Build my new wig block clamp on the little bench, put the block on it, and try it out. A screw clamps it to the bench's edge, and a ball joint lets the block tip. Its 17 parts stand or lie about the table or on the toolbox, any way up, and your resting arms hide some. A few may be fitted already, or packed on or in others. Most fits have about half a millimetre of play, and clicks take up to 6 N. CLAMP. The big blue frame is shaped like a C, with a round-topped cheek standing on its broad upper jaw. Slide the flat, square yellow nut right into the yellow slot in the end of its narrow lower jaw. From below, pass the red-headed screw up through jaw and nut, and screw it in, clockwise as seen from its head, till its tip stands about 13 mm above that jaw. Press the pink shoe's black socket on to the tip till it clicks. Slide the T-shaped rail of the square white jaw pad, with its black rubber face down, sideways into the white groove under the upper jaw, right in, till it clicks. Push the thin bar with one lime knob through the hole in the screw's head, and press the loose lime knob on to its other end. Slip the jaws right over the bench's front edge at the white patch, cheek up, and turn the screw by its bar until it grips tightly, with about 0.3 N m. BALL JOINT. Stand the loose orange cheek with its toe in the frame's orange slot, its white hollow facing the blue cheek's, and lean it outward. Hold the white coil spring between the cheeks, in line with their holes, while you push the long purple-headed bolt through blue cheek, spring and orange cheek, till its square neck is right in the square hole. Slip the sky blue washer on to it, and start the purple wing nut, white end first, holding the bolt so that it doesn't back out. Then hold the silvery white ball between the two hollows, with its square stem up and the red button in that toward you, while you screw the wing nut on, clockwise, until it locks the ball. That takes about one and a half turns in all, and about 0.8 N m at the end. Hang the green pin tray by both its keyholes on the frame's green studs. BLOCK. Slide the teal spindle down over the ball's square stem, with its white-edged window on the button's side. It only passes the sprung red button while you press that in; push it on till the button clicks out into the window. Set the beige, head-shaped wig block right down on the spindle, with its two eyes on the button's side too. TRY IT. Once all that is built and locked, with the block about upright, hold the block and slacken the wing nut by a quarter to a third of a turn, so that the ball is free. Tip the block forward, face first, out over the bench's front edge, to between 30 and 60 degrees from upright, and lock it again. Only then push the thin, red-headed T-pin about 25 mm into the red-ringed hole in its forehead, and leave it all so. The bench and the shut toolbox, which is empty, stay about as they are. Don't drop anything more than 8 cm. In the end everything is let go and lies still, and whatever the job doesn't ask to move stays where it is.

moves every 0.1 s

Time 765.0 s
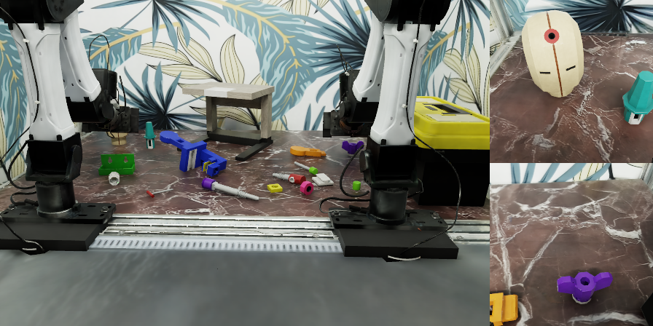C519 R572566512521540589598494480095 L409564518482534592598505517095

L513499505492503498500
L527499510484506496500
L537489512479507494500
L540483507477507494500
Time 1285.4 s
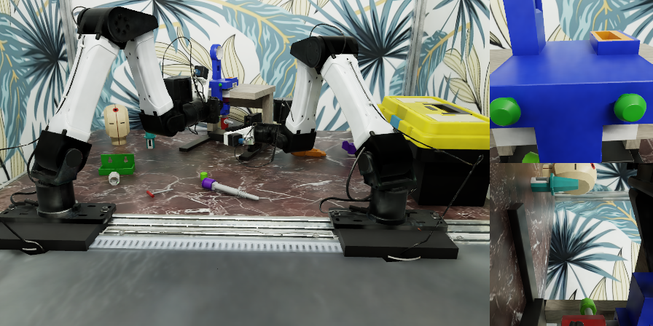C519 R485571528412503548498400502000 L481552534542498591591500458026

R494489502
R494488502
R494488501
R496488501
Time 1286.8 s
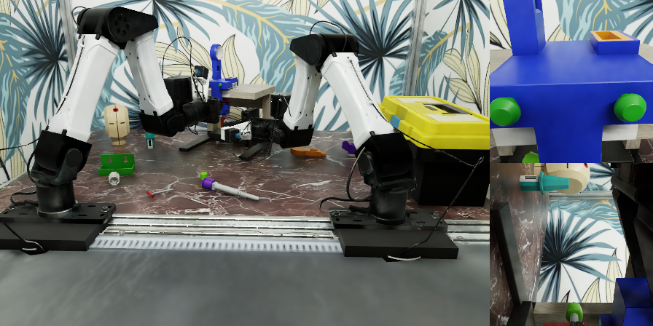C519 R483567530413502549498400501000 L481552534542498591591500458026

R507503509500499499500
R507505508
R507506508
R507508507
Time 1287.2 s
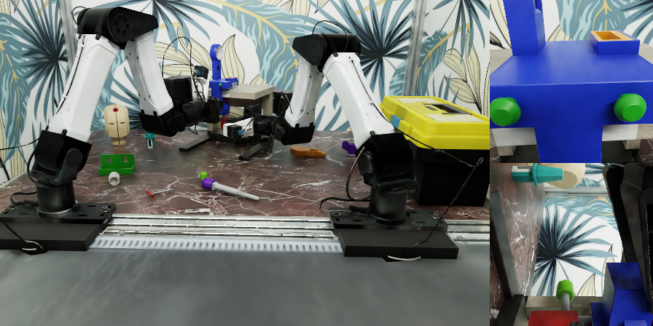C519 R485565533413501549499400500000 L481552534542498591591500458026

R505510505
R505511505500499499500
R506511506
R506513505
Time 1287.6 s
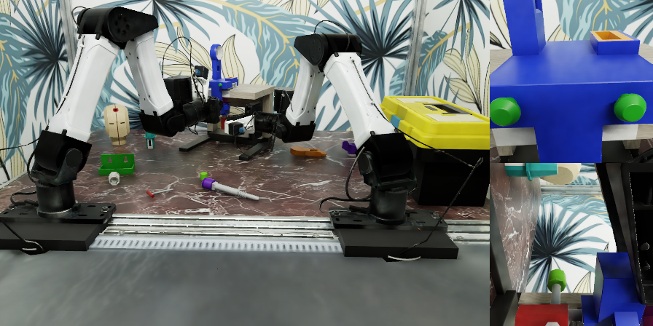C519 R486563535413499549500400498000 L481552534542498591591500458026

R505515503
R503518500498499498500
R502519499497498498500
R502519499497498498500
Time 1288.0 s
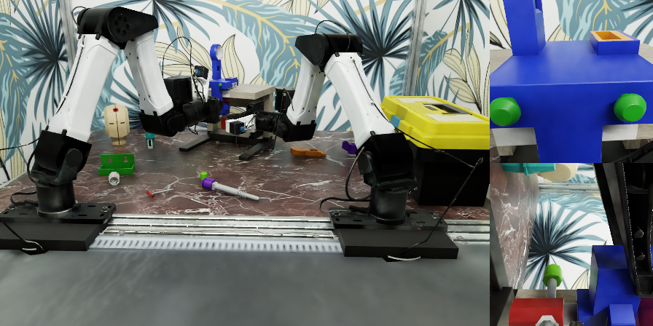C519 R487562535413499549500400497000 L481552534542498591591500458026

R502519499497499498500
R502518500497499498500
R501516500497500498500
R501510500
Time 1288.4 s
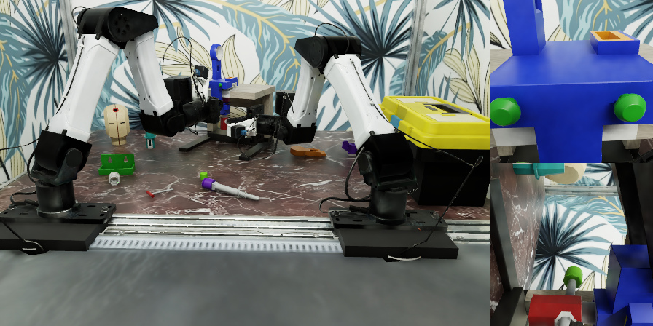C519 R487565535412501548498400498000 L481552534542498591591500458026

R501506500
R501506500
R500506500
R500505500
R500505500
R501505500
R501505500
R500505500
R500505500
R500505499
R500505499
R500505499
R500505499
R500504499
R500504499
R500504499
R500504499
R500504499
R500503499
R500503499
R500502499
R500502499
R500502499
R500502499
R500502499
R500502499
R500502499
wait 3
R505501496500499500500
R509499492500498501500
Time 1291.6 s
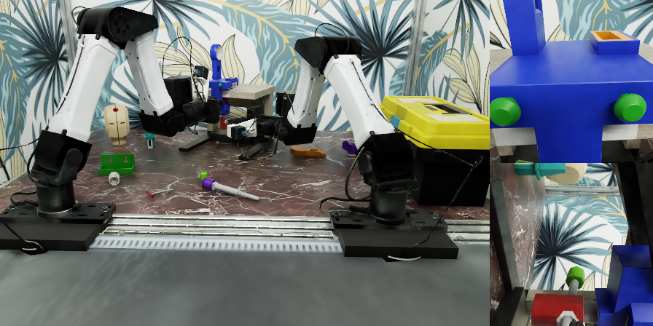C519 R487566535412500548498400498000 L481552534542498591591500458026

R513499491500499501514
R514497491499499500508
R506497489498499500506
R499501487496500500500
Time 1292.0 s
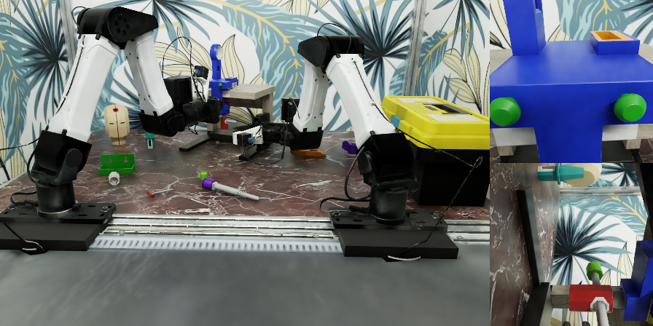C519 R491573530412507547495400507007 L481552534542498591591500458026

R492481490505500502500
R489468493510501504500
R483462497512500505500
R481458502513499506500
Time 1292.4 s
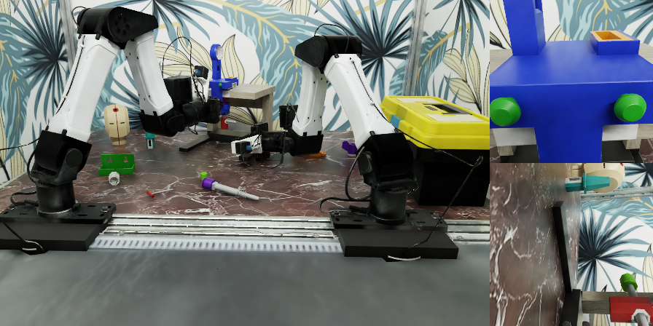C519 R490579526413513547492401514007 L481552534542498591591500458026

R485454507515499506500
R489454512515500506500
R492454516515500507500
R493454518515500507500
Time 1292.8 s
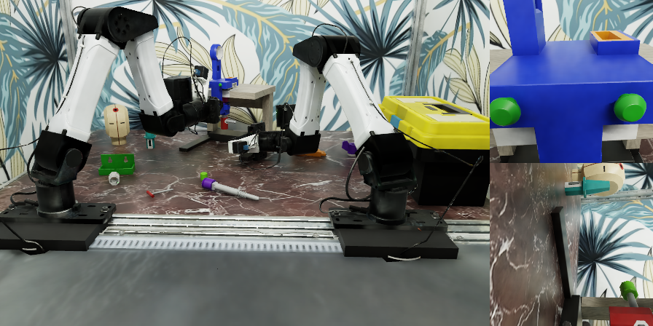C519 R488579525412514546492401514007 L481552534542498591591500458026

R495456519515500507500
R496458516514500506500
R497459516514500506500
R496458517514500506500
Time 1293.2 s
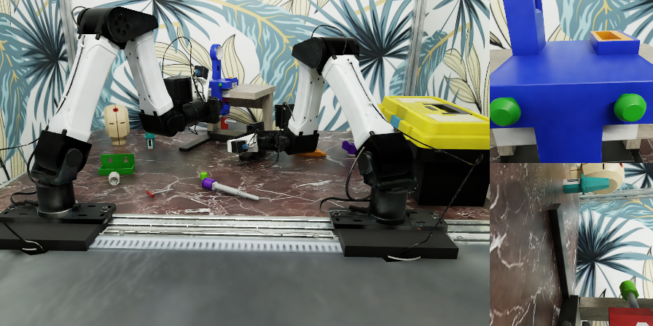C519 R487579527412513546492401514007 L481552534542498591591500458026

R496457516515500506500
R497457514514500506500
R498457512514500506500
R498457512515500506500
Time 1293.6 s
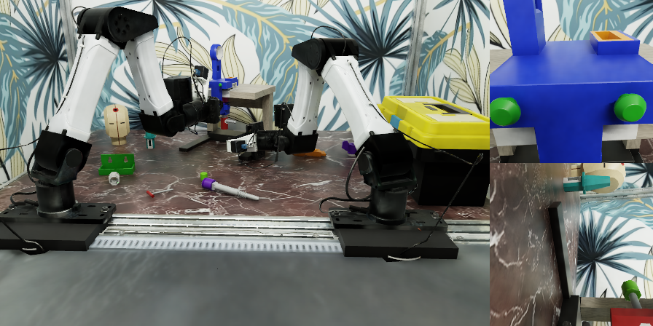C519 R487579528412513546492401514007 L481552534542498591591500458026

R498456512515500506500
R497456511515500506500
R497458510514500506500
R497463506513499505500
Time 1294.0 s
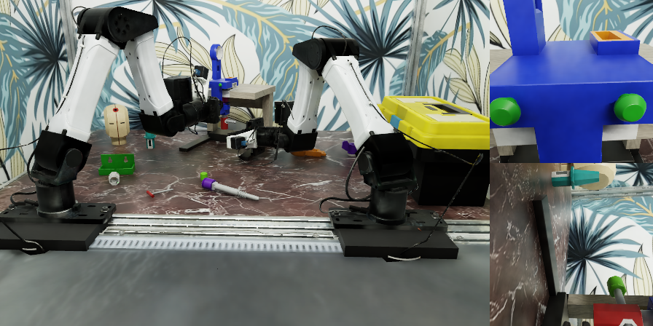C519 R487575531413509548494401509007 L481552534542498591591500458026

R498470502510499504500
R498477500507499503500
R499481500505500503500
R499486500503500502500
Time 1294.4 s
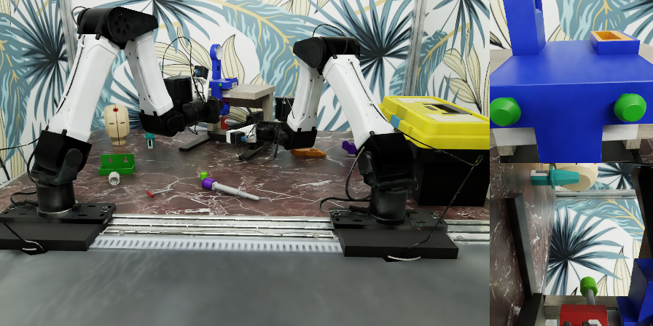C519 R487569531412503547497400502007 L481552534542498591591500458026

R500493500
hold
R500504500
R500504499
R500504500
R500504500
R500504500
R500504500
R500504500
R500504500
R500504500
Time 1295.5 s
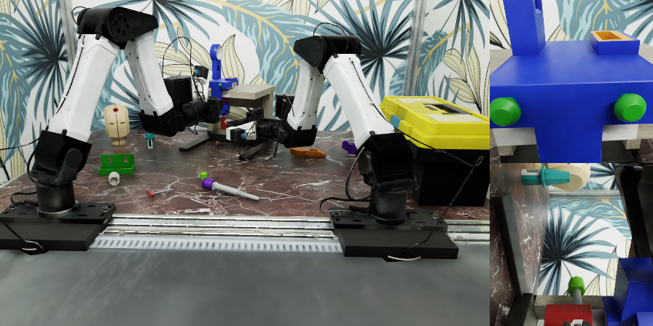C519 R486568532412502547498400501007 L481552534542498591591500458026

R501503502500500500500
R501502504501499500500
R502503505
R504504507
R506507507
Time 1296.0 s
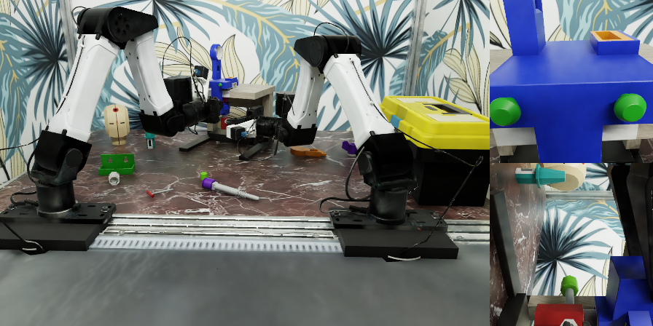C519 R486566532412500547499400499007 L481552534542498591591500458026

R506509507
R505511508
R504512508
R504514508
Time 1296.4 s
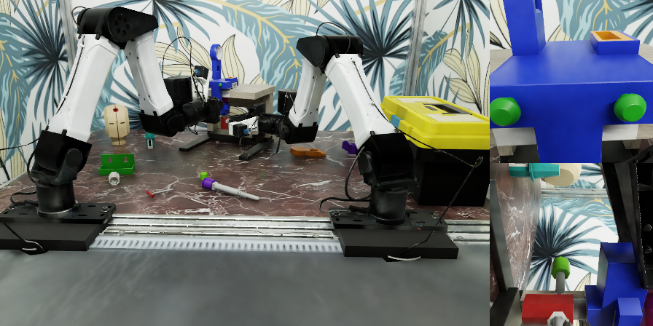C519 R488564535412499547500400497007 L481552534542498591591500458026

R505517508497500498500
R505518508496500498500
R504519508496500498500
R503518508497500498500
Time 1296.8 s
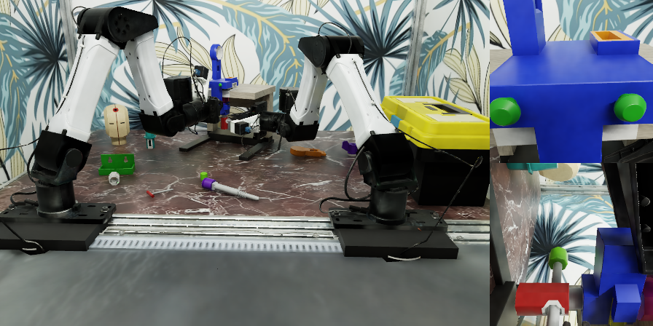C519 R489563537412499547500400497007 L481552534542498591591500458026

R502518508
R502518506
R502518504
R502519502
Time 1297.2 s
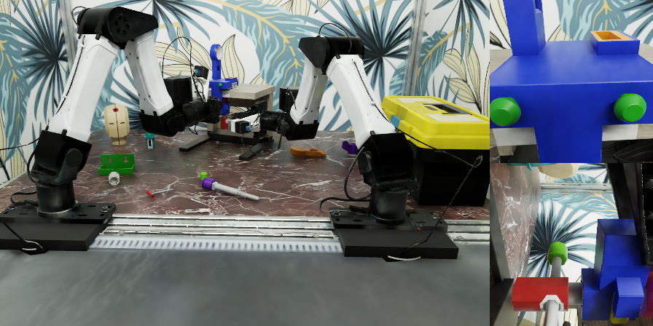C519 R489563539412500547499400498007 L481552534542498591591500458026

R501519502
R501519502
R502516501
R501513500
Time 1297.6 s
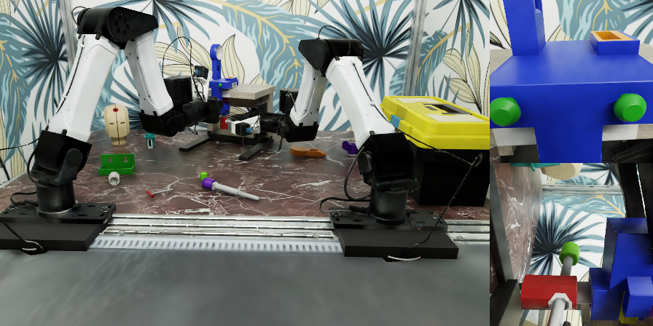C519 R489564539411500546499400498007 L481552534542498591591500458026

R501513499
R501512500
R501512499497501499500
R501512499496501499500
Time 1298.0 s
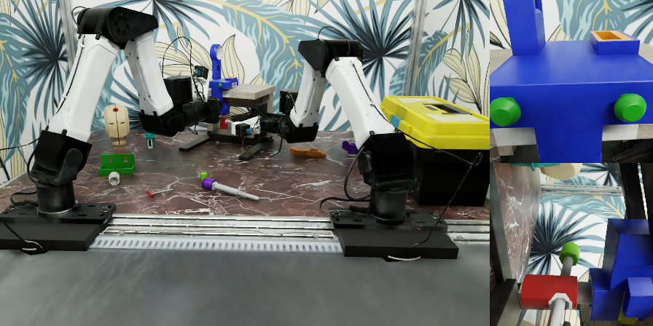C519 R489565539411499546499400496007 L481552534542498591591500458026

R501511499496501499500
R501511500496501499500
R501511500496501499500
R501510500497501499500
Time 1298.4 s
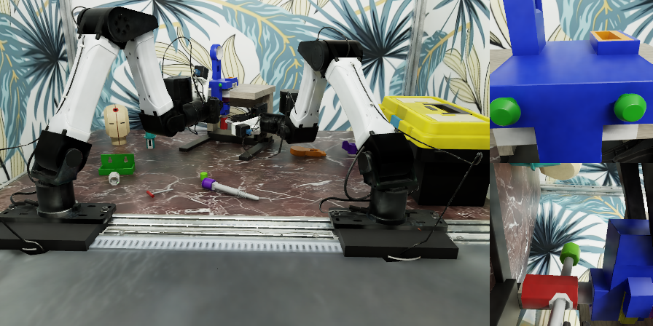C519 R489565539411498546500400495007 L481552534542498591591500458026

R501509500496501499500
R501509500497501499500
R501509500497500499500
R501509500497500499500
R501508500497500499500
R501508500497501499500
R501508500497501499500
R501508500497500499500
R501508500497500499500
R501508500497500499500
R501508500497500499500
R503507499497501499500
R505505498496502499500
R510506496496504499500
R513506494495504499500
R515506493494504499500
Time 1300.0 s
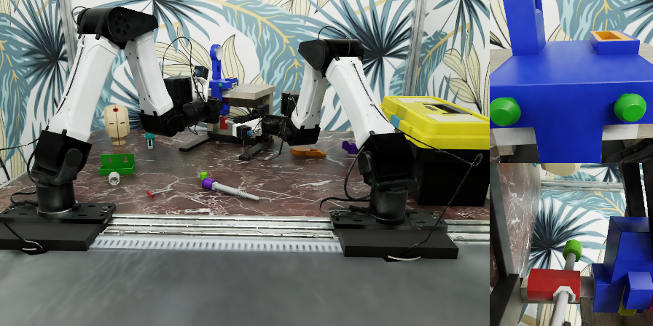C519 R491565538413498549499400495007 L481552534542498591591500458026

R514505493493503499500
R512505494493503499500
R510504495493503499500
R505485496
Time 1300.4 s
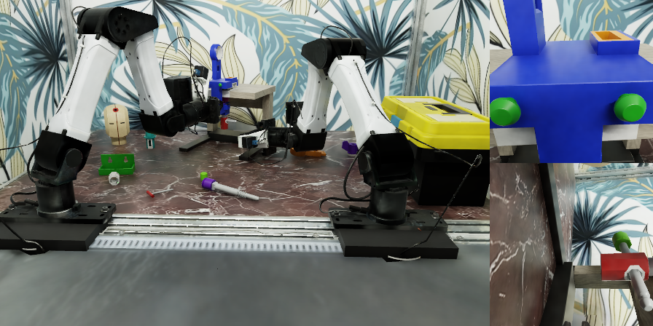C519 R496577535415512552494401513007 L481552534542498591591500458026

R503462500510501504500
R502454503513500505500
R502454503513500505500
R500454504513499505500
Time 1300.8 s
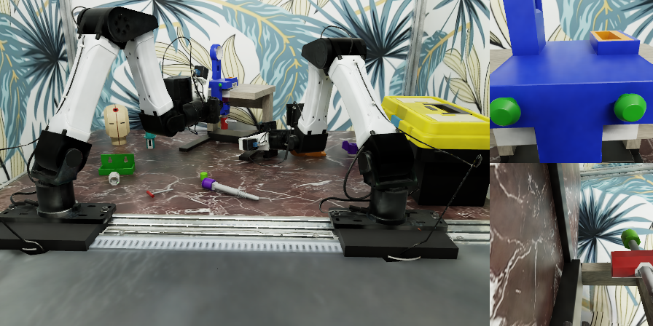C519 R497579534416514553493401515007 L481552534542498591591500458026

R500454504513499505500
R500454504512499505500
R500454504512499505500
R499455504512499505500
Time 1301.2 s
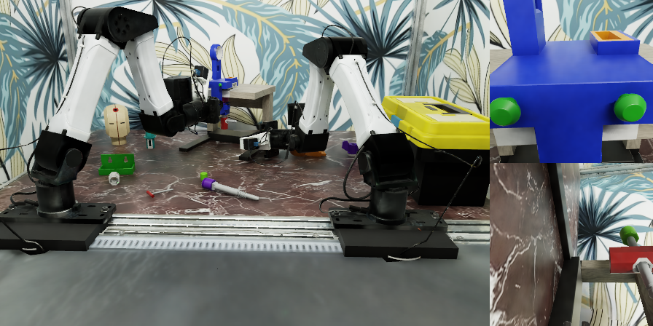C519 R498578534417514553494401515007 L481552534542498591591500458026

R497457505512499505500
R496463503511499504500
R496475502509498503500
R497486500506498502500
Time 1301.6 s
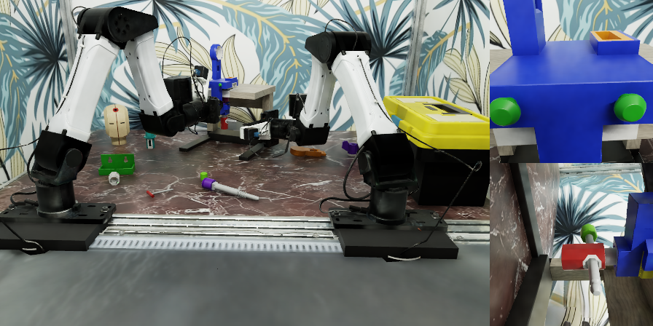C519 R498570535416506554497400507007 L481552534542498591591500458026

R497494500503498501500
R497497500
R498499501
hold
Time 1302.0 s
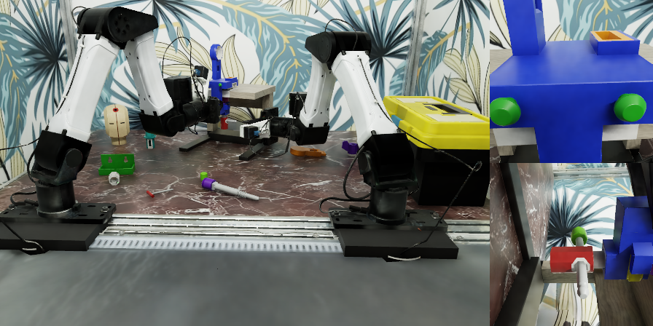C519 R497568535416504553498400505007 L481552534542498591591500458026

R500502501
R500503500
R500503500
R500503500
R500503500
R500503500
R500503500
R500503500 L501500500500500500520
R500503500 L500500500500500500520
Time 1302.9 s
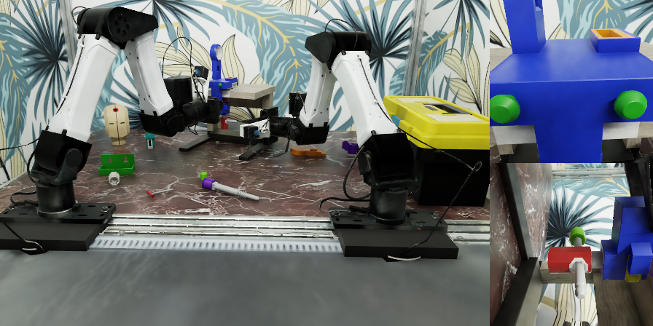C519 R497567535415504553498400504007 L481552534542499591591500458027

R501503500 L501499500500500500517
R501503500 L504487499504501497500
R500503500 L507481498506502496500
R500503500 L507480498507502495500
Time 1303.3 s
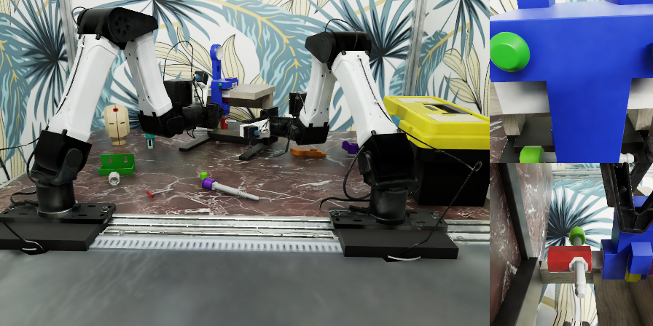C519 R497567535415504553498400504007 L479558534540506592592501460045

R500503500 L505487499502502498500
R500502500 L504493499497502501500
R500502500 L504499499494502503500
R500502500 L504497499493501503500
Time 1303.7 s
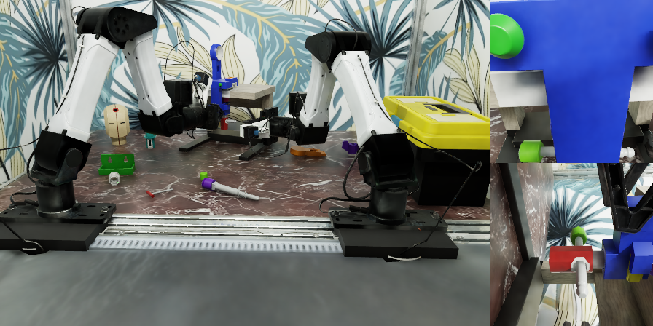C519 R497568535415504553498400505007 L479559534540510591592502460045

L503491499493501503500
L503488499492501503500
L504486500492501503500
L504487500492501503500
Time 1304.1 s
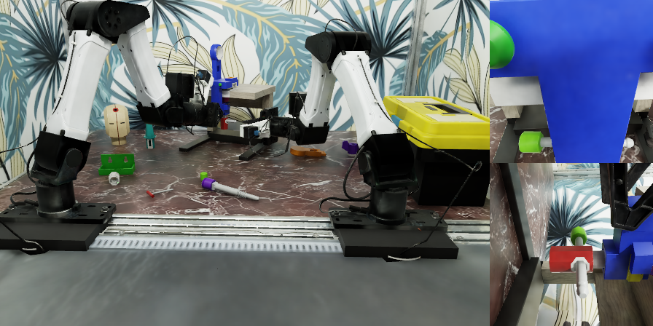C519 R497568535415504553498400505007 L478559534539519590592502460045

L504491499491501503500
L503493498490501503500
L503492498490501503500
L503490499491501503500
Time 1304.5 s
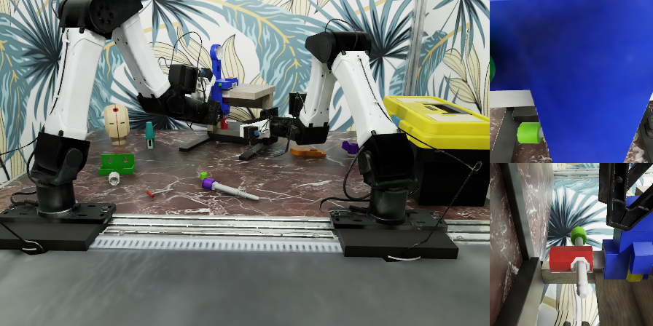C519 R497568535415504553498400505007 L478561534538530587592502460045

L503489499491501503500
L503489498491501503500
L502489498491501503500
L502486498492501503500
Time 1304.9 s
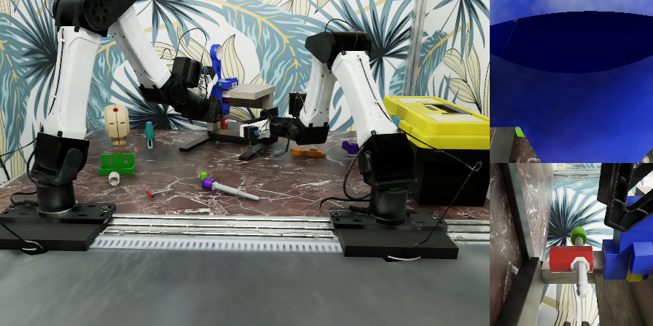C519 R497568535415504553498400505007 L478561534536541584592503460045

L503484499493501502500
L503481500494501501500
L504479501494501500500
L503480501496501500500
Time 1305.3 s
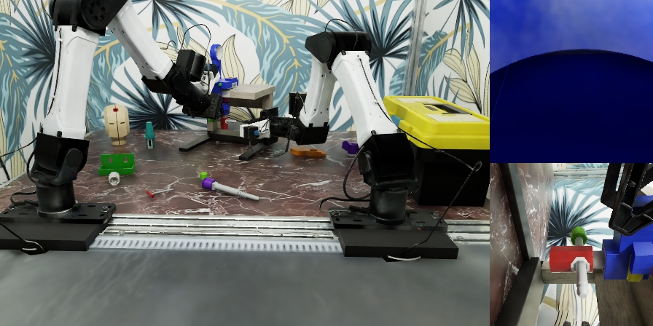C519 R497568535415504553498400505007 L479560534534548581592503460045

L503481499
L503483498
L503483498501502498500
L504481500502502497500
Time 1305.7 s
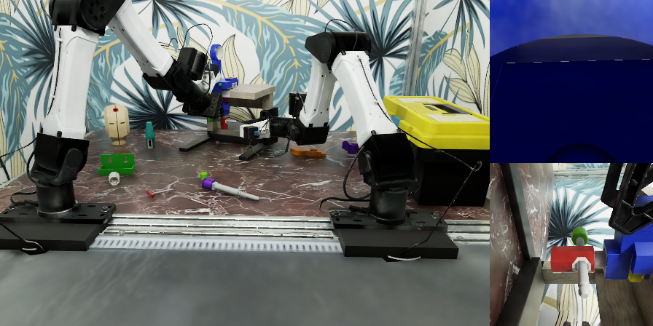C519 R497568535415505553498400505007 L479561534533551579592503460045

L504480500503501497500
L504481501503501497500
L503485501502501497500
L501493501
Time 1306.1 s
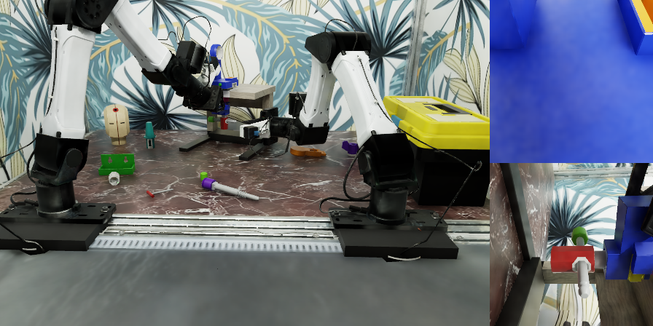C519 R497568535415505553498400505007 L480555534536547580591501459045

hold
L500503499
L500503500
L500503500
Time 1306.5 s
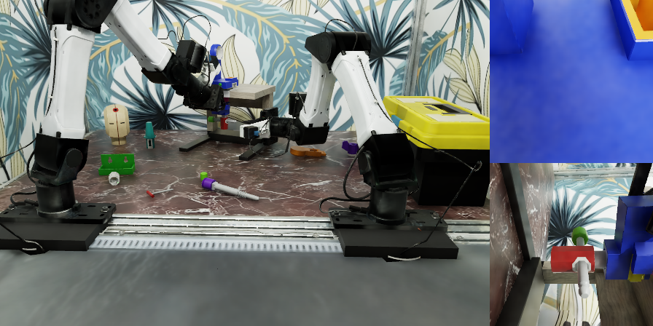C519 R497568535415505553498400505007 L480555534536548580591501458045

L500502500
L500502500
L499502500
L500502500
L500502500
hold
L501502500
L503502500
L503502500500500501460
L502502501500499501460
L501502501500499501475
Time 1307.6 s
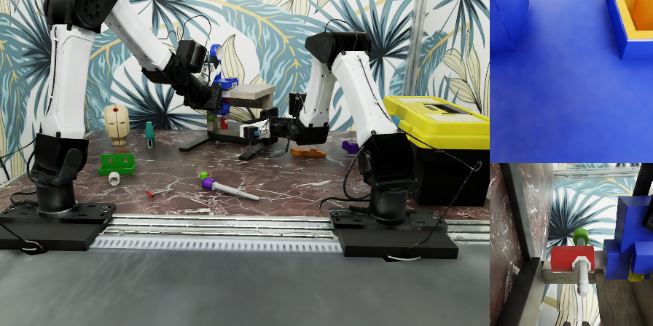C519 R497568535415505553498400505007 L480555534537548580591500458026

L501502501500499501475
L500502501500499501475
L501502502
L501502501
L500502501
L500502502
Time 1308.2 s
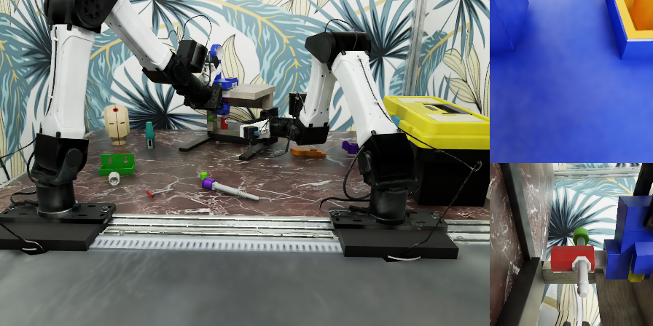C519 R497568535415505553498400505007 L480555534536548580591500459026

L500502502
L500502501
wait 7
R501498503501509500525
R502497506502518500525
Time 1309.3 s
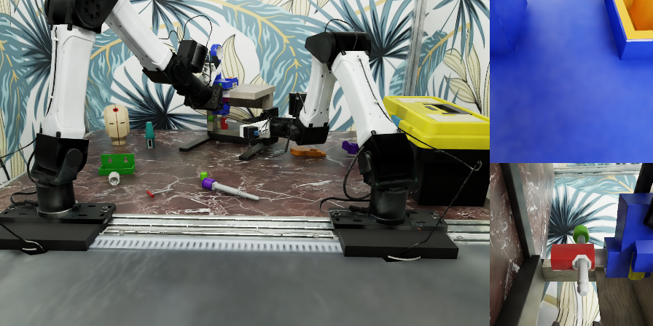C519 R498568536417505556498400505025 L481555534536548580591501459026

R503497505502522501513
R501495501502522501500
R503490501503522501500
R506487502503523502500
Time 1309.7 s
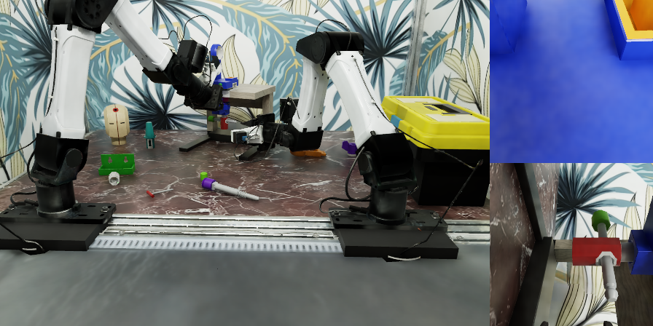C519 R497573536430508571496400508032 L481555534536548580591501459026

R507484502504523502500
R506480502505523503500
R506478501505523503500
R507477501505524504500
